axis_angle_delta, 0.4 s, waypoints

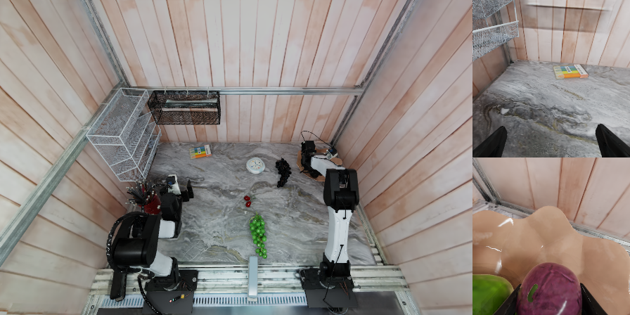R 514 -436 66, 28 -75 -59, -94 -35 0, 54. L 380 321 119, 98 9 -20, 10 -99 4, 94. Camera -118 47 909, 64 0 -77, -1 -100 -1

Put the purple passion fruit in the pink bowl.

right position: -0.8 -0.3 -0.7; rotation: -0.70 0.30 -0.65 2.4; gripper: 6.6
left position: 0.0 0.0 0.0
